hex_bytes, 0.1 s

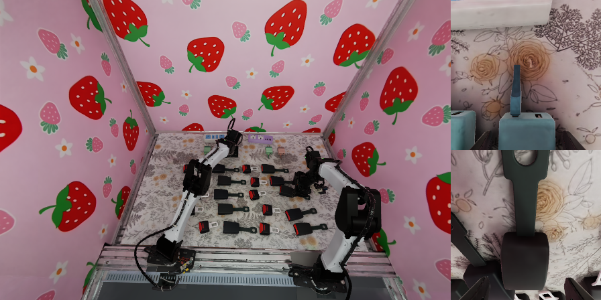R 339 843 428, -28 96 6, -25 -1 -97, 65. L 13 884 694, 1 86 52, 100 1 -3, 61. Camera 903, -1 78 63, 100 1 0

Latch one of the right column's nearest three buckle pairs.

80080080080080080050884C8167527FD8098005B4
